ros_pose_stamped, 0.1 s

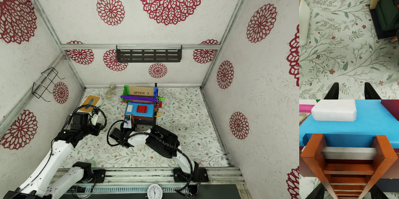R 326 70 80, 94 -11 -33, -11 -99 2, 59. L 255 256 164, 63 -16 -76, -28 -96 -3, 34. Camera -130 -64 879, 64 0 -77, -1 -100 0
right_pose: {position: {x: 0.3259, y: 0.0695, z: 0.0800}, orientation: {x: 0.816, y: -0.041, z: 0.575, w: 0.040}}
right_gripper: {position: 0.0590}
left_pose: {position: {x: 0.2553, y: 0.2562, z: 0.1635}, orientation: {x: 0.927, y: -0.141, z: 0.345, w: 0.034}}
left_gripper: {position: 0.0336}

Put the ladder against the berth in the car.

right_pose: {position: {x: 0.2951, y: 0.0692, z: 0.0982}, orientation: {x: 0.814, y: -0.038, z: 0.578, w: 0.037}}
right_gripper: {position: 0.0597}
left_pose: {position: {x: 0.2552, y: 0.2562, z: 0.1634}, orientation: {x: 0.927, y: -0.141, z: 0.346, w: 0.034}}
left_gripper: {position: 0.0335}
